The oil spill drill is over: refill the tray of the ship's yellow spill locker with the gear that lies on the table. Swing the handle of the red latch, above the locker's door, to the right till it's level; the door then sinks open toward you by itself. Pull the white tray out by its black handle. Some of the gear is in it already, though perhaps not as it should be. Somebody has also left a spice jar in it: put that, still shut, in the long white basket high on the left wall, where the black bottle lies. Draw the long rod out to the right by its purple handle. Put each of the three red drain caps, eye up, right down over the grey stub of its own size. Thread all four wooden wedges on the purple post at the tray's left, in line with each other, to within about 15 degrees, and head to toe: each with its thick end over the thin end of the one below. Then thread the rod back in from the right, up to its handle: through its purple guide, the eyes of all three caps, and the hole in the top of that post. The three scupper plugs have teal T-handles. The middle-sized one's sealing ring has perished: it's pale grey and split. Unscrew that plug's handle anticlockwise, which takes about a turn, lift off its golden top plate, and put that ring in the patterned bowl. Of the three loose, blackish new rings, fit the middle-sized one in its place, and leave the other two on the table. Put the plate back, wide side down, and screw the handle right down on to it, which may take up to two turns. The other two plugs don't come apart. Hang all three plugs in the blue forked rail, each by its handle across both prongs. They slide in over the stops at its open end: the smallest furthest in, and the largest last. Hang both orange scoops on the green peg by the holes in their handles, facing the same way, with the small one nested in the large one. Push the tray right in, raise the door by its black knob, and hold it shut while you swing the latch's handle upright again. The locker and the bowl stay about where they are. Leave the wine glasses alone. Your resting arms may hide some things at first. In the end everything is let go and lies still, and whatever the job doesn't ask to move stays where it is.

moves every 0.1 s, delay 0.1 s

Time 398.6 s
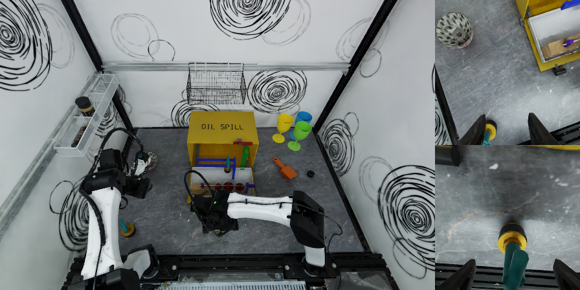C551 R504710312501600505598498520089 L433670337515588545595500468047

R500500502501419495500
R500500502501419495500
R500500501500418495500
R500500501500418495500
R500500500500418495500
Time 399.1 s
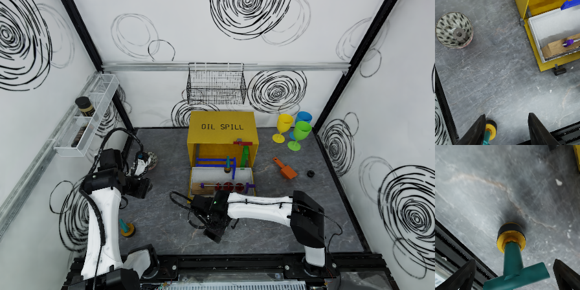C551 R504710311501600505542494591089 L433670337515588545595500468047

R500500500500418495500
R500500500500418495500
R500500500500419495500
R499500499499419495500
R499500499499419495500
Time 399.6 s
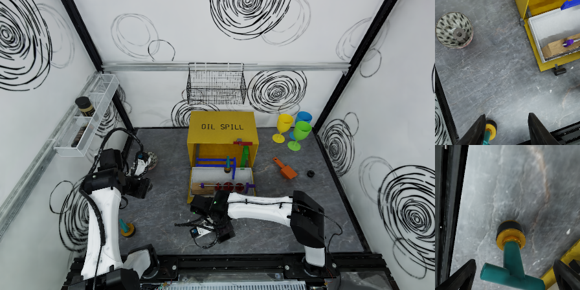C551 R504710312502600507452495587089 L433670337515588545595500468047

R499500499499440496500
R499500499499461498500
R499500499499478499500
R499500499499487499500
R498500498499492500500
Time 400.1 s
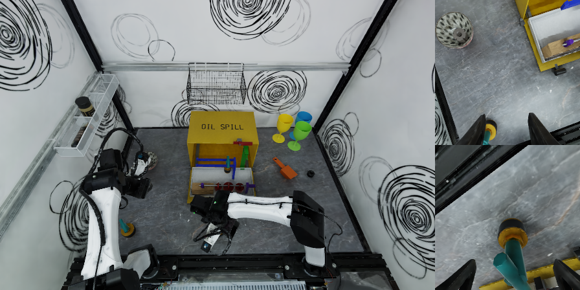C551 R505710312502600507413498549089 L433670337515588545595500468047

R498500498499494500500
R498500499499496500500
hold
hold
R498500499
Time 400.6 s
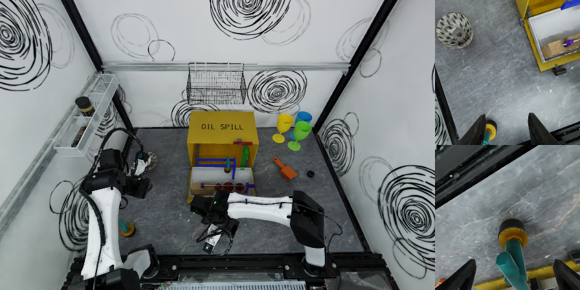C551 R505710312502600507410499543089 L433670337515588545595500468047

R499500499
hold
R500501498
R500502498
hold
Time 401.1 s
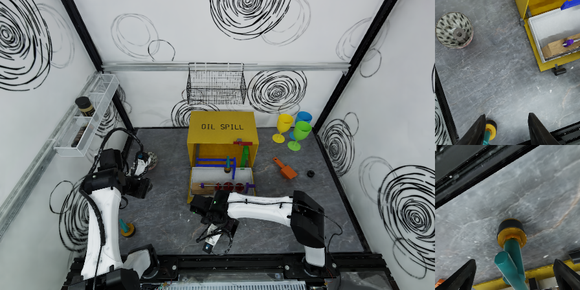C551 R504710312501600507410498543089 L433670337515588545595500468047

hold
R501503500500501500482
R502504501500501500482
R502504500500501500460
R502504500500500500460
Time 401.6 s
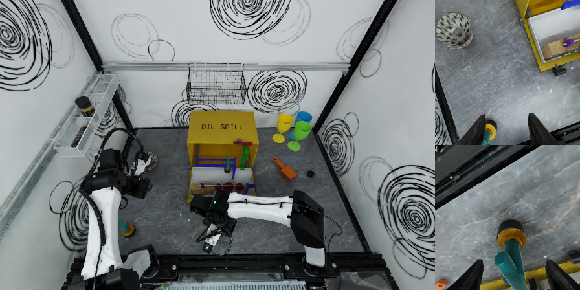C551 R504710312501600507410498543064 L433670337515588545595500468047

R502504500500500499468
R502504499500500499487
R503504500500500499495
R502504500
R502504500
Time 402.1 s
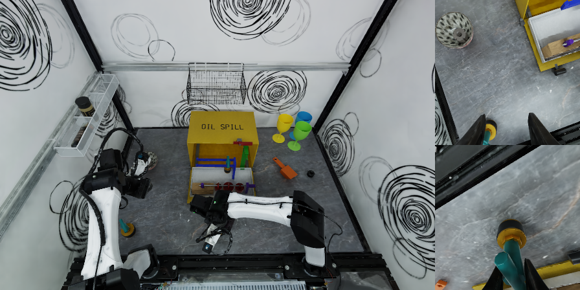C551 R504710312501600507410498543024 L433670337515588545595500468047

R502503500
R502503500500523501500
R502502500500546502500
R501502500500565504500
R501501500501575505500
R501501500501580505500
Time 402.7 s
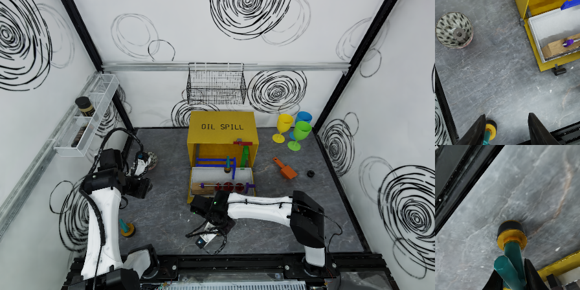C551 R504711312501600507433496574024 L433670337515588545595500468047

R501500500500582505500
R501499500501583505500
R500499500501584505500
R500499500501584505500
R500499501501585505500
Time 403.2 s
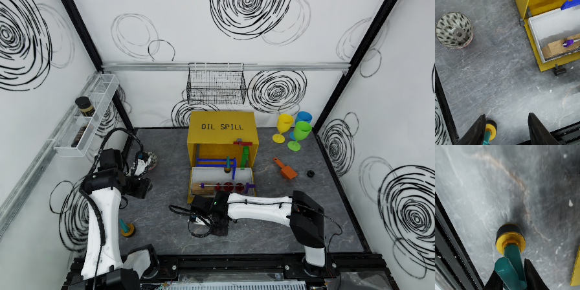C551 R504711312501600506524493597024 L433670337515588545595500468047

R501499501501585505500
R500499501501585505500
R500499501501585505500
R500499501501584505500
R500499502502548503500
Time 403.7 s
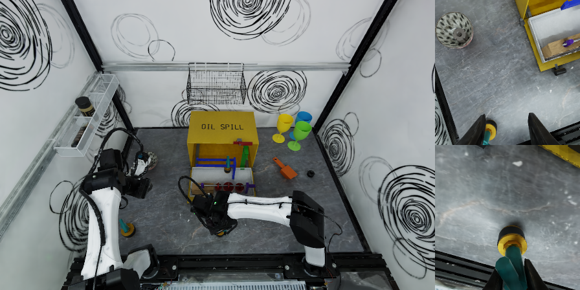C551 R504711312501600505595497532024 L433670337515588545595500468047

R500499502502513500500
R500499502502497500500
R500499503502495499500
R500499503502497499500
R500499503
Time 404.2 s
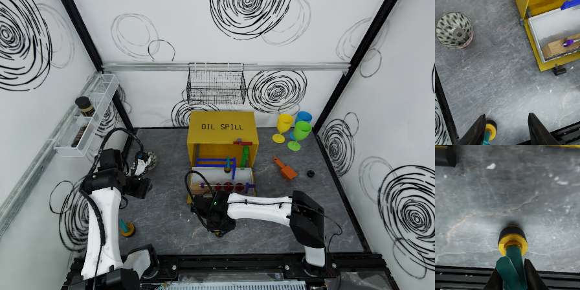C551 R504711311501600505600498509024 L433670337515588545595500468047

R500499503
R500499504
R500499504
R500499503
R500499503
R500499503
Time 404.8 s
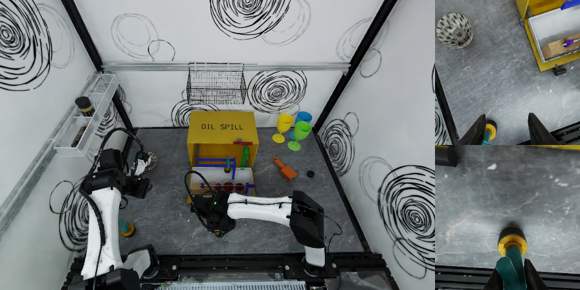C551 R505711312501600505599498510024 L433670337515588545595500468047

R500499502
hold
hold
hold
hold
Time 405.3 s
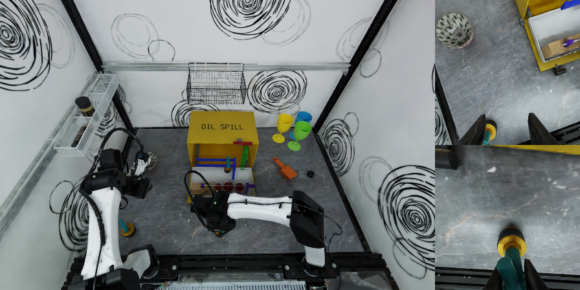C551 R505711312502600507599497511024 L433670337515588545595500468047

hold
hold
R499501500499500500516
R499500500499500501516
R500500499499500501509
hold
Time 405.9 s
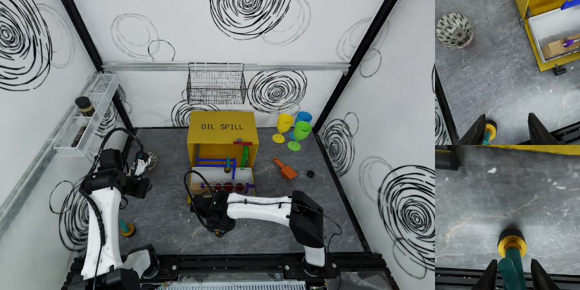C551 R505711312502600507599497511039 L433670337515588545595500468047

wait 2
R502494498499500500500
R503489497499500499500
R506476498499499498500 L506503497496497498500
R506462499 L511506493493493497500
R516459506503496501500 L519510488489487496500
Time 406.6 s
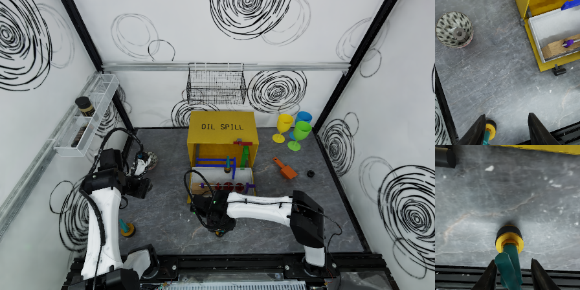C551 R505708312504600506599496511039 L434670337515588544595499469047

R527460512506494504500 L523514483485483495500
R529469512506495504500 L517513484487483496500
R535477514507495502500 L513513484488482497500
R537484513507495500500 L513514484488481499500
R543487514507494499500 L517514484488482499500
